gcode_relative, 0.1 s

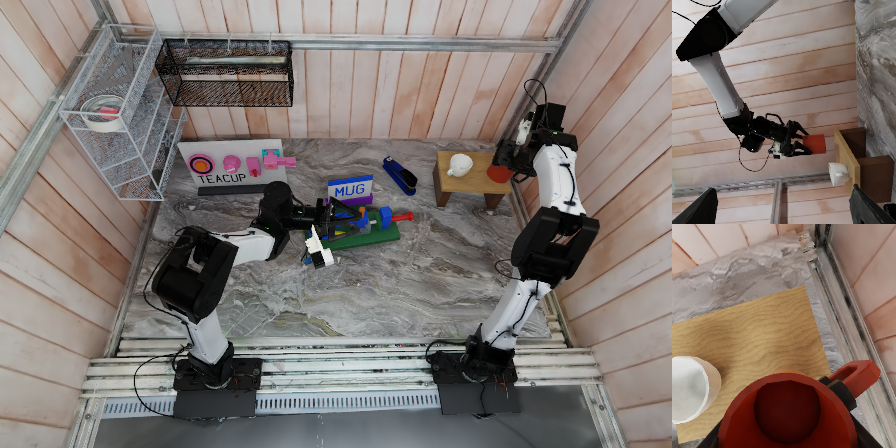R 489 -449 201, 56 -9 -83, -31 -95 -10, 66. L 280 -20 230, -14 -99 1, 18 -3 -98, 80. Camera -180 50 950, 54 -3 -84, -3 -100 2

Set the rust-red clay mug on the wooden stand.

T1 G91 G1 X1.0 Y4.3 Z-10.6 A-0.1 B0.8 C0.5 S60.4
T2 G91 G1 X0.0 Y0.0 Z0.0 A0.0 B0.0 C0.0 S79.9
